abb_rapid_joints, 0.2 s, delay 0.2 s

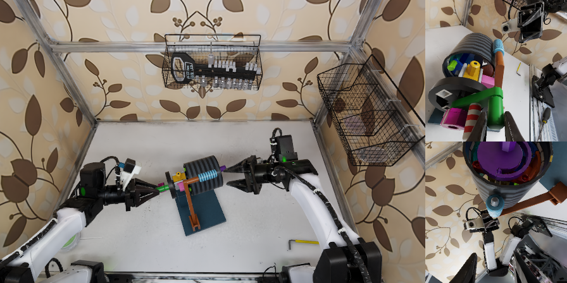R joints 9 77 62 -43 -62 72, 267 -112 255, 12 91 -39, -62 -24 -75, 39. L joints -5 64 33 -5 66 9, 244 126 208, 24 -94 -24, -85 -32 42, 17. Camera -112 -78 901, 63 3 -78, 2 -100 -2
T_ROB_R: MoveAbsJ [8.6,76.7,62.5,-42.5,-62.1,71.9], vmax, fine, tool0;
T_ROB_R: g_MoveTo 38.9;
T_ROB_L: MoveAbsJ [-5.0,64.4,32.7,-5.3,66.5,9.4], vmax, fine, tool0;
T_ROB_L: g_MoveTo 17.4;

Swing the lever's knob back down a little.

T_ROB_R: MoveAbsJ [8.6,76.7,62.5,-42.5,-62.1,72.0], vmax, fine, tool0;
T_ROB_R: g_MoveTo 39.1;
T_ROB_L: MoveAbsJ [-8.3,60.8,23.9,3.9,63.0,5.1], vmax, fine, tool0;
T_ROB_L: g_MoveTo 13.4;
